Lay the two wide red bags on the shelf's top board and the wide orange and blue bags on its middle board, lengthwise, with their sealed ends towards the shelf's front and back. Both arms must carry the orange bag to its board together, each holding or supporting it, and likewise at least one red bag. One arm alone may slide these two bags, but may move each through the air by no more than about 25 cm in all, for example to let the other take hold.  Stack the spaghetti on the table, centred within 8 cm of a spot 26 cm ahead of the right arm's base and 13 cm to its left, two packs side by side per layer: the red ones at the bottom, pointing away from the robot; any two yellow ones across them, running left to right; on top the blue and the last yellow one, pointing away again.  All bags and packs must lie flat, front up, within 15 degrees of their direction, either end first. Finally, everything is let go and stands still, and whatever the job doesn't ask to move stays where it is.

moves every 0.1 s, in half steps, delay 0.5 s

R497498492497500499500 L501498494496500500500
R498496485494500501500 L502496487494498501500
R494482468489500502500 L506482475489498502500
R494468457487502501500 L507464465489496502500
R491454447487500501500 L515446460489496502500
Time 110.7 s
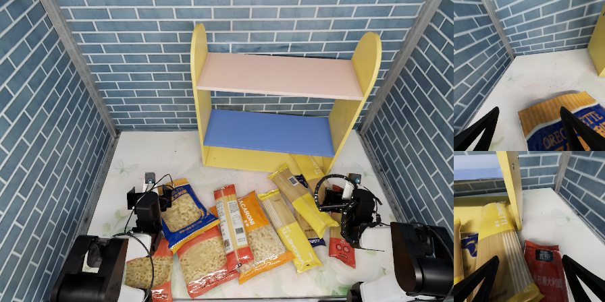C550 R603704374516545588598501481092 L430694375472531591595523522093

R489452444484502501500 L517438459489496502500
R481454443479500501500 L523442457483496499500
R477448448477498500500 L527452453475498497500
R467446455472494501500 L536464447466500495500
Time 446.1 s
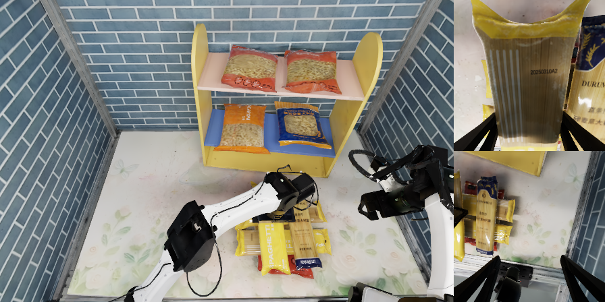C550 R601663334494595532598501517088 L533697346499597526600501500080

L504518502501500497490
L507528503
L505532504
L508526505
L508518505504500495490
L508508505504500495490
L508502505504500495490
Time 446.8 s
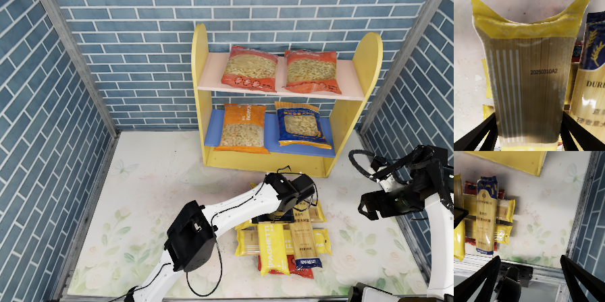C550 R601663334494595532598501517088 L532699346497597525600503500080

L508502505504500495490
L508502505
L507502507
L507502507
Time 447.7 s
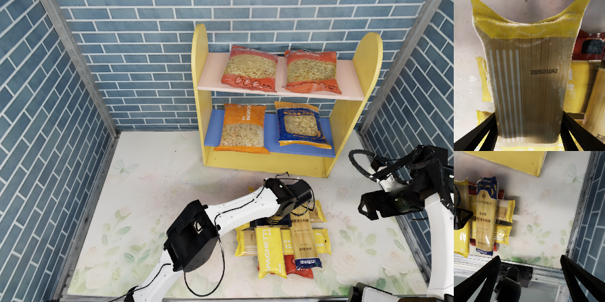C550 R601663335494595532598501517088 L531704345497597524600504500080

L506502506
L506500506
L506500506501500497514
L505500504501500497513
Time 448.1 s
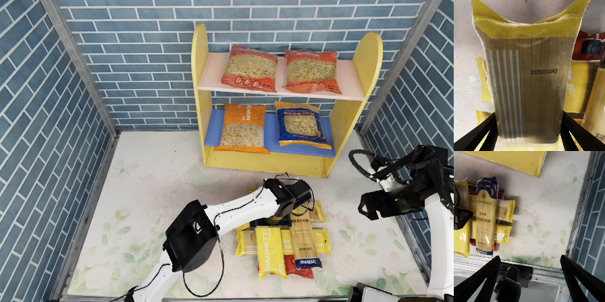C550 R601663335494595532598501517088 L531704345497597525600503500080

L504500502501500497510
L495500492
L491492489
L490484487497502499500
L490464487500502496500
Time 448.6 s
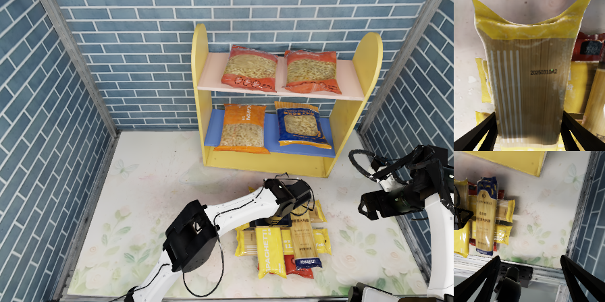C550 R601663335494595532598501517088 L532704346498596526600502500086

L490446487501502490500
L490422487503502486500
L490406487505502485500
L472402485503508489500
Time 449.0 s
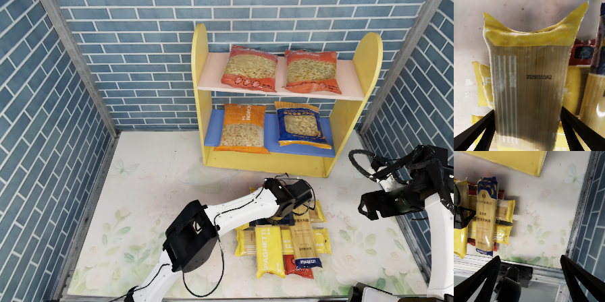C550 R601663335494595532599501517088 L533704347499596528600500500091

L450406479502514496500
L405408472498526508500
L365410464497538518500
L330412453495544526500
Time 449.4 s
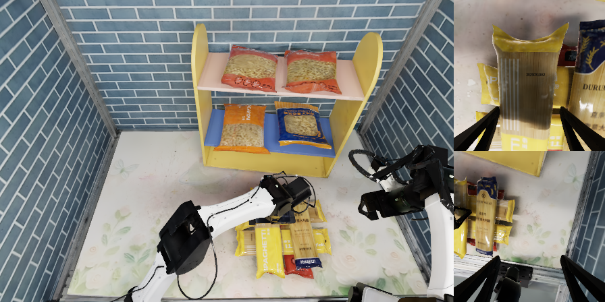C550 R601663335494595532599501517088 L533698347506595531600494500091

L315414441495550529500
L326428432494546525500
L338444429493540523500
L377470438491532520500
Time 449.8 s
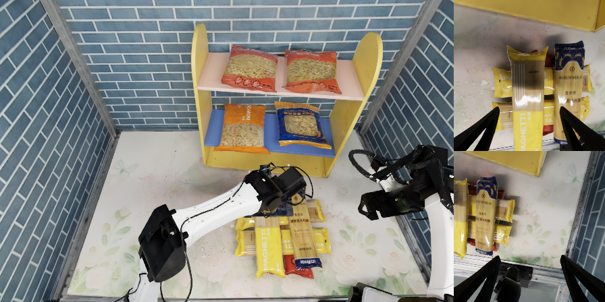C550 R601663335494595532599501517088 L528682347514592537599487494091

L411488447489524516500
L449506459487518513500
L470516467484514512500
L482516471485510509500
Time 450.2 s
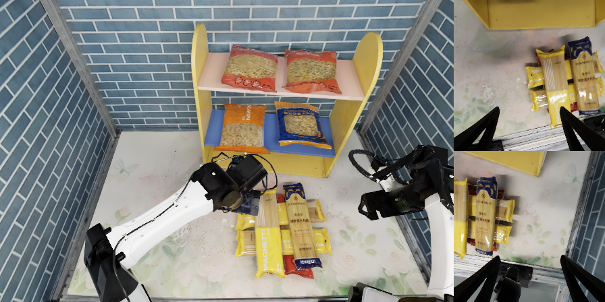C550 R601663335494595532599501517088 L502666342514590540597495478091

L486514473485508507500
L487514475485506507500
L487514475485506507500
L487510480487504506500
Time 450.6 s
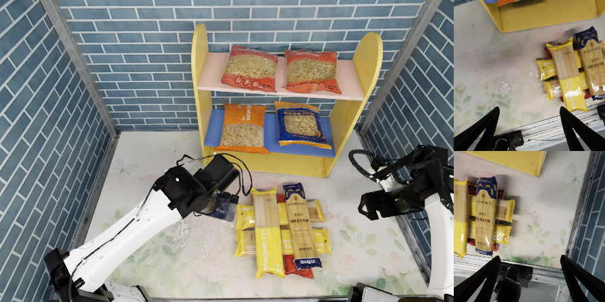C550 R601663335494595532599501517088 L490661338514590541595499470091

L491508485492504505500
L495504492
hold
hold
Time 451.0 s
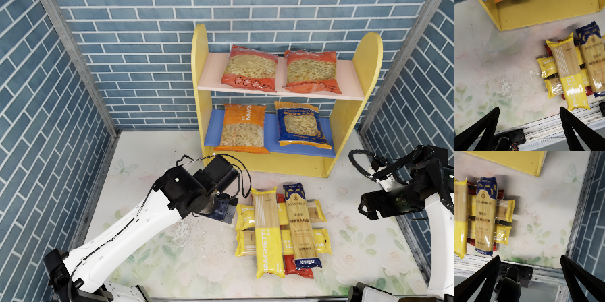C550 R601663335494595532599501517088 L489662337513591539595500468091

hold
hold
hold
hold
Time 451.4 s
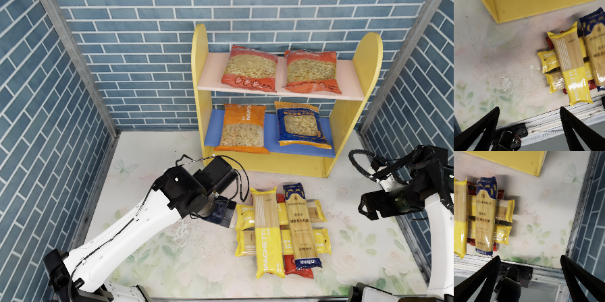C550 R601663335494595532599501517088 L488663335512593535594501466091

hold
hold
hold
hold
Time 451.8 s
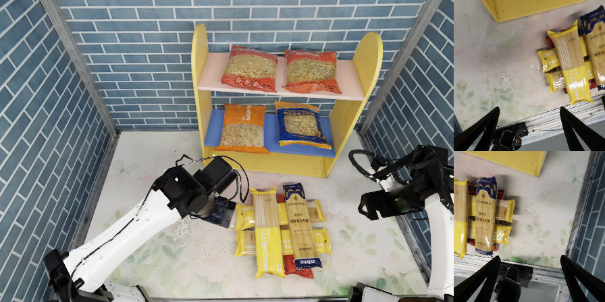C550 R601663335494595532599501517088 L487663335512593534594501466091

hold
hold
hold
hold
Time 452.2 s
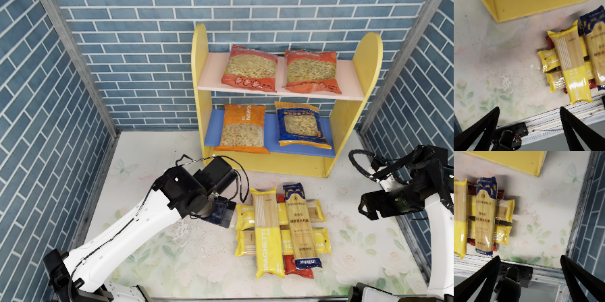C550 R601663335494595532599501517088 L487663335512593534594501466091

hold
hold
hold
hold
